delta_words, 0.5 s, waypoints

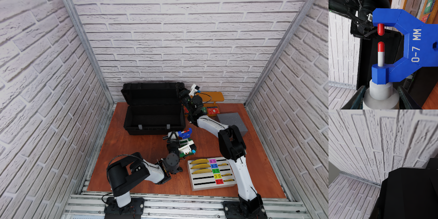R 75 584 699, -48 -30 83, -2 94 33, 7. L 46 697 408, 7 -4 100, 18 98 3, 46. Camera 894, -1 76 65, 100 2 0

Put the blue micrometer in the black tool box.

R right 0 tipaway 0 close 1 L left 8 up 9 away 9 tipnear 3 cw 1 tipright 1 close 46
